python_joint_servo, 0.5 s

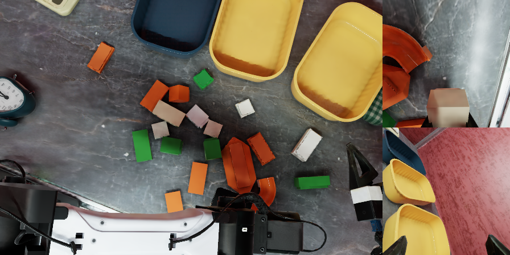R joints -16 80 18 65 -64 -56, 320 -240 196, 67 74 0, 37 -34 86, 81. L joints -73 115 88 -57 0 15, 117 -76 55, 2 -8 -100, -100 -4 -2, 31. Camera 154 22 743, 14 4 -99, 36 -93 2
right.servo_j([-0.280, 1.400, 0.315, 1.140, -1.112, -0.972])
right.gripper.move(0.081)
left.servo_j([-1.266, 2.011, 1.530, -0.999, 0.003, 0.253])
left.gripper.move(0.031)

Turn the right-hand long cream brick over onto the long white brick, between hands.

right.servo_j([-0.198, 1.401, 0.314, 1.142, -1.120, -0.970])
right.gripper.move(0.082)
left.servo_j([-0.968, 1.426, 0.845, -0.234, 0.453, -0.055])
left.gripper.move(0.000)
